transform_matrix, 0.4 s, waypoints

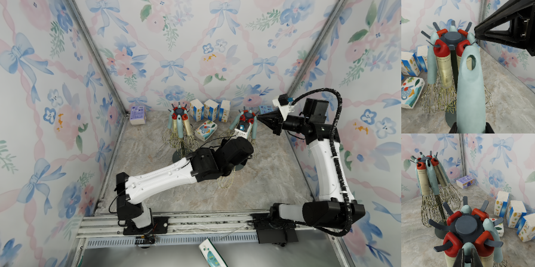R 325 -202 408, 51 82 -26, 84 -54 -7, 6. L 219 -105 387, 74 -54 -40, -56 -83 8, 24. Camera -130 79 913, 60 -5 -80, -4 -100 3
right matrix: 0.201 0.837 0.509 0.325 0.185 -0.543 0.819 -0.202 0.962 -0.070 -0.264 0.408; gripper: 0.006
left matrix: 0.375 -0.558 0.741 0.219 -0.165 -0.826 -0.539 -0.105 0.912 0.080 -0.401 0.387; gripper: 0.024

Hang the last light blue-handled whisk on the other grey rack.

right matrix: 0.201 0.837 0.509 0.325 0.185 -0.543 0.819 -0.202 0.962 -0.071 -0.264 0.408; gripper: 0.000
left matrix: 0.332 -0.543 0.772 0.237 -0.122 -0.836 -0.535 -0.109 0.935 0.084 -0.344 0.398; gripper: 0.000
